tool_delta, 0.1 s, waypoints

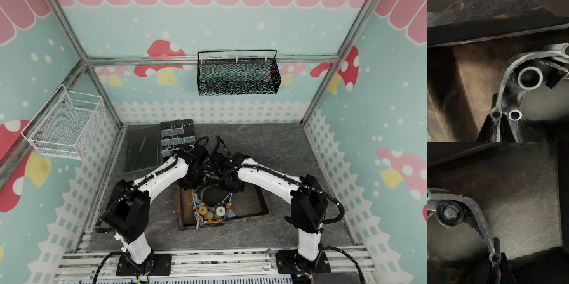R 92 787 358, 8 99 14, 99 -6 -13, 8. L -78 797 374, 3 100 7, 100 -3 -3, 6. Camera 886, 1 79 62, 100 -1 0

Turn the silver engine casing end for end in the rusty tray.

R498500500500500500492 L501501480499500500521
